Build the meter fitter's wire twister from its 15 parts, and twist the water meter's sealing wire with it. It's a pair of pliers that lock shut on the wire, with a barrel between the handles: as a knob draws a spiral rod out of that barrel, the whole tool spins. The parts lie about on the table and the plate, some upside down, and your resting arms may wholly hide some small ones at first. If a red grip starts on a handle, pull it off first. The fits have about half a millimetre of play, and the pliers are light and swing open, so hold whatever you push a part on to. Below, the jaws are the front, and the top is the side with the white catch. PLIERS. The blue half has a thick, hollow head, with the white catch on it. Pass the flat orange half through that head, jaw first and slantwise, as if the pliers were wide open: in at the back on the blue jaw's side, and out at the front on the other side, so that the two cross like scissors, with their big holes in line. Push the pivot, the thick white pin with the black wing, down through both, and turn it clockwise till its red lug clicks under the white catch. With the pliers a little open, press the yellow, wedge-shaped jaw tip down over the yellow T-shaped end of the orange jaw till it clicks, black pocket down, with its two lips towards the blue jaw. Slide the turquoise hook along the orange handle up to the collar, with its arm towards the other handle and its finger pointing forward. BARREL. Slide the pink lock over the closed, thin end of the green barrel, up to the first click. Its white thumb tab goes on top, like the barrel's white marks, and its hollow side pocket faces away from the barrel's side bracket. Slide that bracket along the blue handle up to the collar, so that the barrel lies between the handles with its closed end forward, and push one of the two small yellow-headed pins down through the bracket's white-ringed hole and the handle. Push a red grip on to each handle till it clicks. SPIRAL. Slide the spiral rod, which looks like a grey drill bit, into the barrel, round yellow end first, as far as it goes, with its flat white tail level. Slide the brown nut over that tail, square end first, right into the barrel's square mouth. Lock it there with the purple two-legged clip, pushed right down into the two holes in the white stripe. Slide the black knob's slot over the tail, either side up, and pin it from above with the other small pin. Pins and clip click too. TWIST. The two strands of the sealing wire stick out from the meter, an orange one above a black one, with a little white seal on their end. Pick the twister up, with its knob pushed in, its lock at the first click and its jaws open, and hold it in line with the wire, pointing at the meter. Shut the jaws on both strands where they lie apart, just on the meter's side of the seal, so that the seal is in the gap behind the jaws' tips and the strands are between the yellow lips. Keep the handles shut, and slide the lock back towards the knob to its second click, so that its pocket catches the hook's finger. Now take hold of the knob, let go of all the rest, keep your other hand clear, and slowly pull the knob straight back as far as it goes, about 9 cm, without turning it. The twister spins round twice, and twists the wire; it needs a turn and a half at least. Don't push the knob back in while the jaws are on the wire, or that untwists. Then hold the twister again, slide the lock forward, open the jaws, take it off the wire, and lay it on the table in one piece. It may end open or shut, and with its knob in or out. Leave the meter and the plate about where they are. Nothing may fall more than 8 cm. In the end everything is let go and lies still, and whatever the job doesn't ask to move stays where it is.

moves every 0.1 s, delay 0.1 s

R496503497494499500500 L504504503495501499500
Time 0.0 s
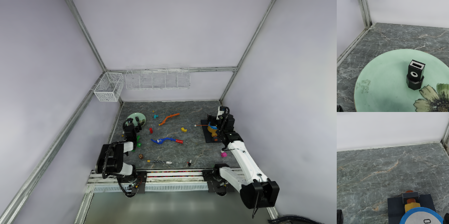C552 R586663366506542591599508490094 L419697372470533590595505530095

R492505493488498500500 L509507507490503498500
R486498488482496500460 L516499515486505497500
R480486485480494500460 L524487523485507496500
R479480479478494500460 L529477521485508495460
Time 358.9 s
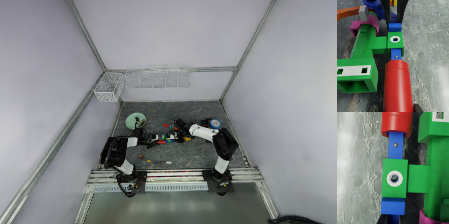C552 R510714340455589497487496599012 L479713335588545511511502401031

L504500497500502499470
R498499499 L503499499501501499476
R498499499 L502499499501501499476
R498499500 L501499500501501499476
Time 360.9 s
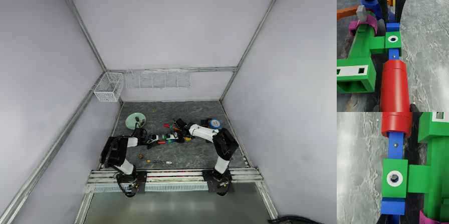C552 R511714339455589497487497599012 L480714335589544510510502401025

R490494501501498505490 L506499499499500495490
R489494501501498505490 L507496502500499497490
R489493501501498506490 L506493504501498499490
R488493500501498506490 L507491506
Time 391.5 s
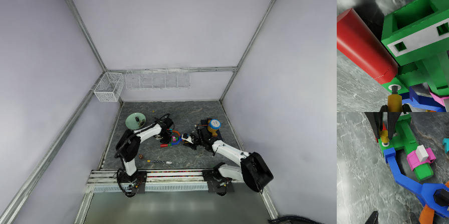C552 R530706331427565519524500597028 L500711333532594485536503593024

L501499501
L502499502
L502499502
L502499501
L502499501
L501497500
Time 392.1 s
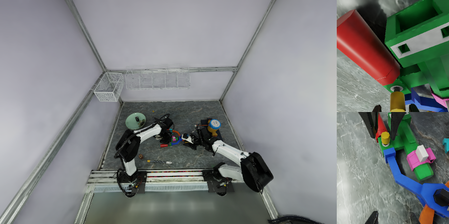C552 R530706331427565519524500597028 L500711333532594485536502593024

L499495499500500500500
L499491499
L500488499
L502489499
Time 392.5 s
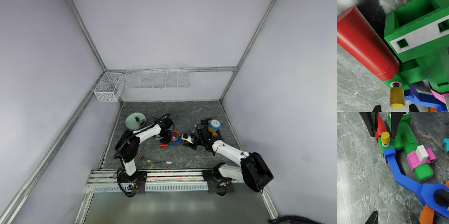C552 R530706331427565519524500597028 L500710333532593485536502593024

L505489501
L505491502
L504493501
L503494501
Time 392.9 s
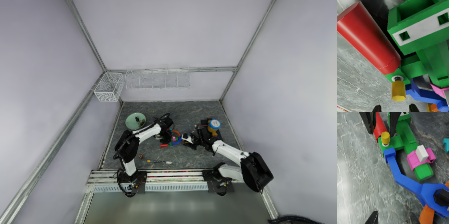C552 R530706331427565519524500597028 L500708333532593485536502593024

L503494501
L503495502
L503496502
L502498501
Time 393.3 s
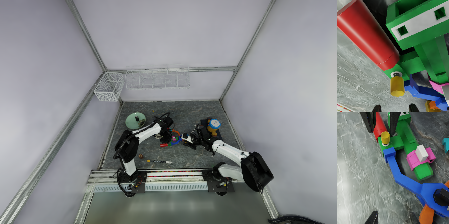C552 R530706331427565519524500597028 L501707333533593486536502593024

hold
hold
hold
hold
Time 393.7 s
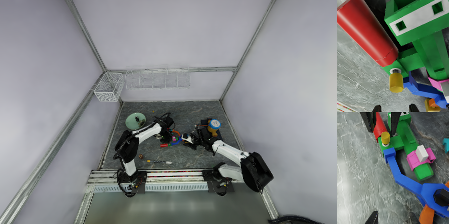C552 R530706331427565519524500597028 L501707333533593486536502593024

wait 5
L500502500500500500476
L499502500500500501476
L499502500500500501491
hold
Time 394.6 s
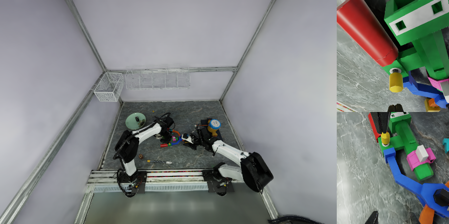C552 R530706331427565519524500597028 L501707333533593486536502593000

hold
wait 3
L500504501
L501506501
L501509501
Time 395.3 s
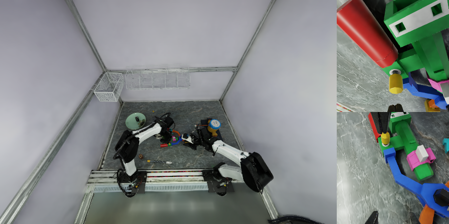C552 R530706331427565519524500597028 L501707333532594485536503593000

L501511502
L499512500
L497513498500500501500
L493515496499500503500
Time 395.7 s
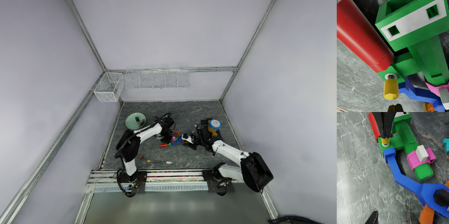C552 R530706331427565519524500597028 L502709334532594486536502593000

L492515496498500504500
L491516495498500504500
L491516494497500505500
L490516494497500505500
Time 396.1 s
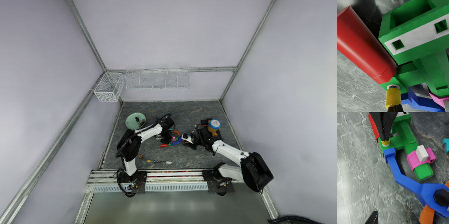C552 R530706331427565519524500597028 L501712333530594486535503593000

L491516494497500504500
L491516493497500504500
L490517493497500505500
L490517493497500505500
L490517492497500504500
L492514493497500503500
L495511494497500502500
L498506495498500500500
L500502496499500498500
L501496497
L502491497
L502488498500500497500
L502485499
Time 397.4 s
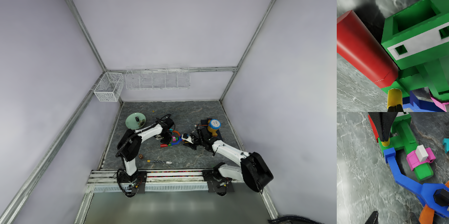C552 R530706331427565519524500597028 L501712333529594485535504593000

L502486499500500497500
L503487499500500497500
L502489498500500497500
L501490498500500497500
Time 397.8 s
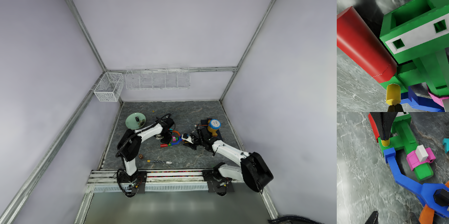C552 R530706331427565519524500597028 L501711334529594485535503593000

L502490498500500497500
L502490498500500497500
L502490499500500497500
L501492499
L501495500
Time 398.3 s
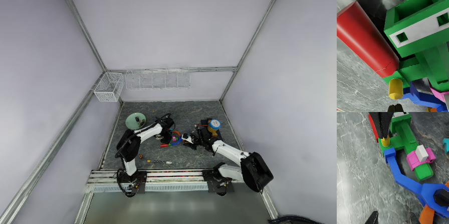C552 R530706331427565519524500597028 L501709333531594485536503593000

hold
hold
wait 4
L499494500500501500530
L498487499500501500530
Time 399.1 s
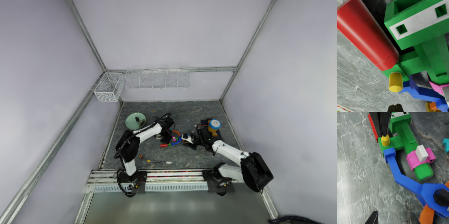C552 R530706331427565519524500597028 L501708333532594485536503593011

L496477503503505498519
L493470506506509495500
L487469512511514492500
L482471516514518491500
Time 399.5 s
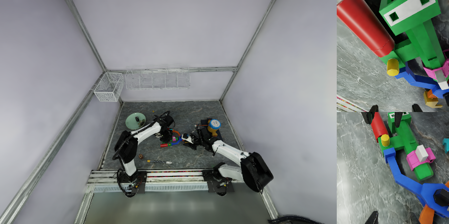C552 R530706331427565519524500597028 L500700335535593487541497591029

L480475517517520491500
L481478516518522492500
L482480516519523493500
L481482515519523494500
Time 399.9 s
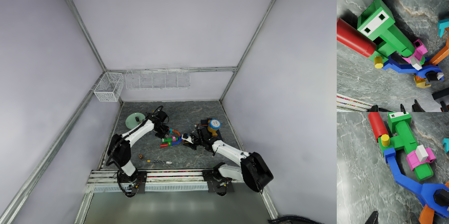C552 R530706331427565519524500597028 L494692340542591496554478581029

L480484514520523495500
L480484513521523495500
R493500502497501497500 L480485513522522496500
R486499503494501494500 L480487512522522497500
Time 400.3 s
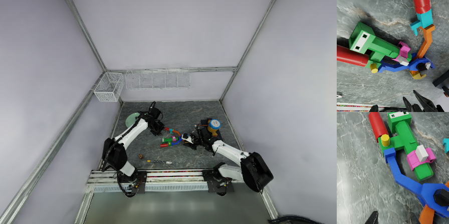C552 R530705331427565518524500597028 L487685345547588505566461565029

R473497506491501490511 L482491512521521499500
R465498506489501487511 L484493512521520499500
R469501505490502486507 L488495511518517500500
R470504501491502486500 L488496511518516500500
